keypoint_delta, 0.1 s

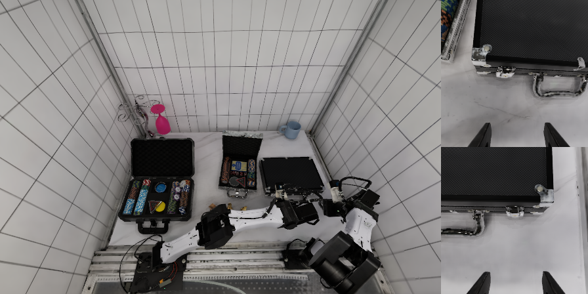R 478 801 329, -3 82 57, 100 1 4, 49. L 270 801 330, 17 74 66, 97 -23 1, 49. Camera 888, -1 77 64, 100 1 0

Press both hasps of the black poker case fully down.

R500500500495500500504500500 L501502500503500500494501500
